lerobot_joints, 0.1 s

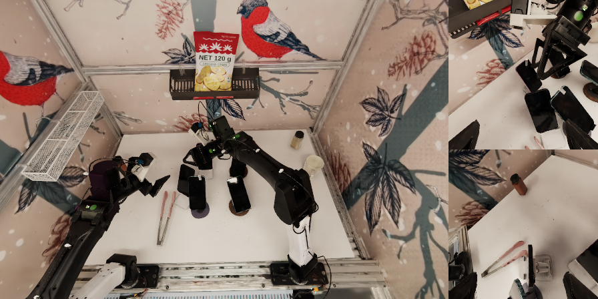R joints 35 116 107 -36 -35 4, 381 80 243, 14 81 -57, 75 -46 -47, 91. L joints -7 50 47 -20 27 27, 294 192 290, 76 -54 -37, -64 -72 -26, 92. Camera -120 -48 902, 63 0 -78, -2 -100 -2
{"right_j1.pos": 34.9, "right_j2.pos": 115.8, "right_j3.pos": 107.4, "right_j4.pos": -36.4, "right_j5.pos": -35.4, "right_j6.pos": 3.8, "right_grip.pos": 99, "left_j1.pos": -7.0, "left_j2.pos": 50.1, "left_j3.pos": 46.6, "left_j4.pos": -19.7, "left_j5.pos": 26.6, "left_j6.pos": 26.5, "left_grip.pos": 99}

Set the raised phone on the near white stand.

{"done": true}
